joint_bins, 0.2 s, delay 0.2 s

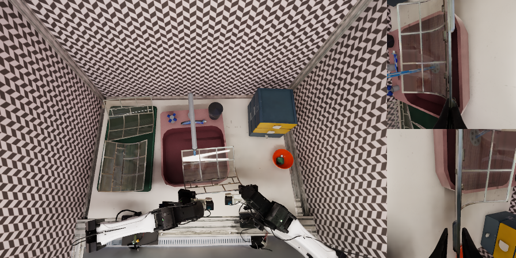R joints 49 41 48 -66 11 -51, 145 -190 184, 47 25 -84, 87 4 50, 15. L joints -79 71 64 -55 -24 22, 129 32 204, 47 -35 -81, -87 -2 -50, 1. Camera 89 27 1150, 35 0 -94, -1 -100 0

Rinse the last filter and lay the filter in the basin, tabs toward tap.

129 128 128 128 129 129 142 128 128 128 128 128 129 0
